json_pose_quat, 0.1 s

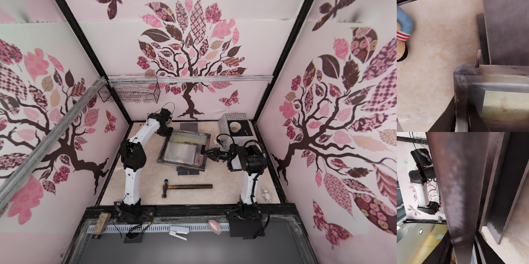R 326 -109 124, 17 99 -2, 12 -4 -99, 33. L 477 165 136, 26 -3 -96, -20 -98 -2, 18. Camera -139 -58 899, 65 0 -76, -2 -100 -1
{"right": {"position": [0.326, -0.109, 0.124], "rotation": [0.691, -0.715, 0.018, -0.102], "gripper": 0.033}, "left": {"position": [0.477, 0.165, 0.136], "rotation": [0.003, 0.986, -0.103, 0.133], "gripper": 0.018}}

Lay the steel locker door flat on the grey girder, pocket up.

{"right": {"position": [0.331, -0.112, 0.125], "rotation": [0.705, -0.706, 0.029, -0.054], "gripper": 0.000}, "left": {"position": [0.480, 0.163, 0.136], "rotation": [0.013, 0.989, -0.082, 0.125], "gripper": 0.000}}
